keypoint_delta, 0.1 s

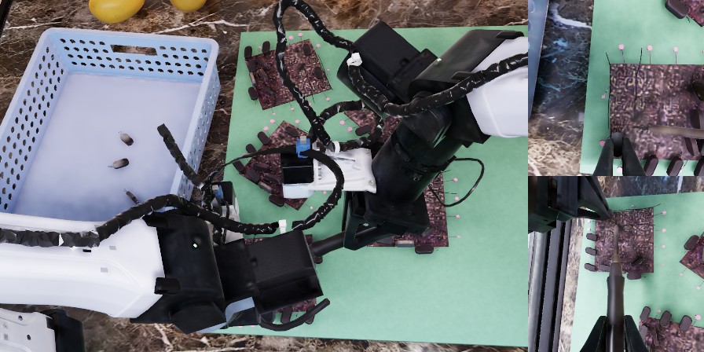R 17 649 288, -47 85 -22, -2 24 97, 15. L -121 706 245, -2 94 35, 100 1 3, 9. Camera 736, -11 87 49, 99 12 0

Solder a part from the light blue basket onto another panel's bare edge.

R500498500497503515498496487 L502499500499501497508502497
